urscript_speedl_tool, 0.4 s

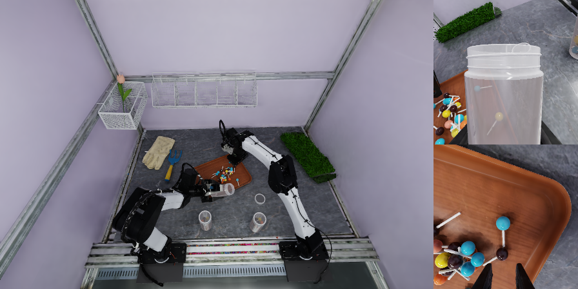R 104 852 565, -6 99 9, 74 -2 67, 25. L 19 813 377, 90 39 18, 5 31 -95, 55. Camera 894, 0 77 64, 100 0 0

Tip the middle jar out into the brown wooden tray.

speedl(in_tool([0.000, 0.001, 0.042, 0.00, -0.07, 0.01]), a=5) # right
rq_move(183) # right
speedl(in_tool([0.000, 0.000, 0.000, 0.00, 0.00, 0.00]), a=5) # left
rq_move(145) # left
